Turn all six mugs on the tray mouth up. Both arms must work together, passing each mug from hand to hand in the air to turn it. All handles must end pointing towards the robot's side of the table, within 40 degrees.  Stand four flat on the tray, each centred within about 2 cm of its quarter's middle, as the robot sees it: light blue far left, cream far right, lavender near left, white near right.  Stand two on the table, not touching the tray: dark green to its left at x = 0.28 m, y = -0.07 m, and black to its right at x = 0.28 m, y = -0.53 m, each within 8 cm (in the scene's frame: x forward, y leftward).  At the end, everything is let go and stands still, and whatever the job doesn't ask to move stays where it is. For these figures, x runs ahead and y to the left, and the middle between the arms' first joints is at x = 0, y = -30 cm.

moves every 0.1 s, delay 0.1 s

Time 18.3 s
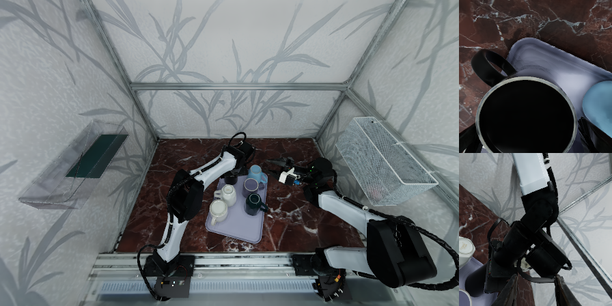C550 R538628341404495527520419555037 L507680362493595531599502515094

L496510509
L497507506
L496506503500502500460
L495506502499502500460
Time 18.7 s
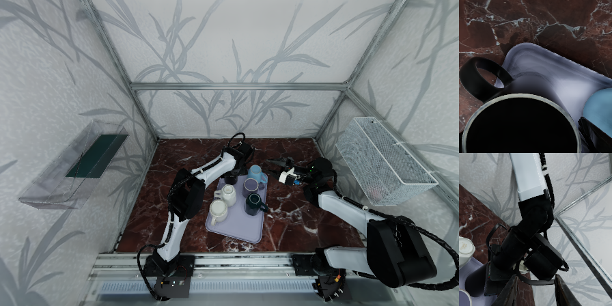C550 R538628341404495527520419555037 L507681364494594532599501516087

L496504502500502500460
L496502502500501500460
L496496501499500500460
L496490501
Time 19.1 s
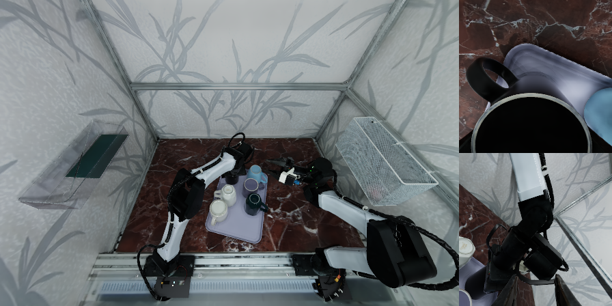C550 R538628341404495527520419555037 L507682365494594533599501514080

L496479501
L496469501
L498461501500499496490
L501456502501498491490
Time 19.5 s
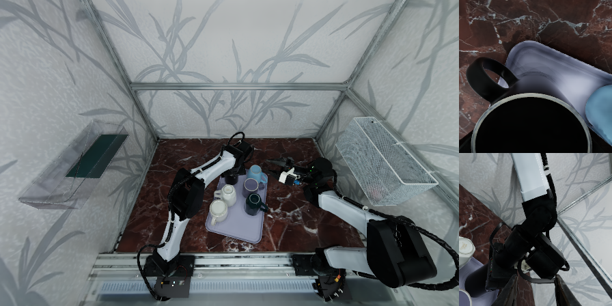C550 R538628341404495527520419555037 L506679364494595529599502514080

L503456501500495484490
L505453499499493478490
L508448498499491474490
L513439498500490470490
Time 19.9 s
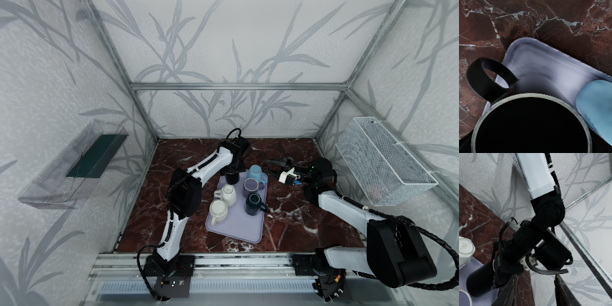C550 R538628341404495527520419555037 L507676363503597522598493518080

L516436496501490468490
L518436495500490467490
L519440493499490467490
L520445492498491468490
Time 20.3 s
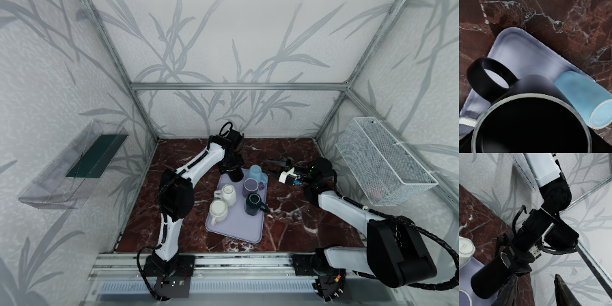C550 R538628341404495527520419555037 L509668362522596518592474528080

L520448490496492467490
L521447489496492467490
L521445489496492466490
L522443489497492465490
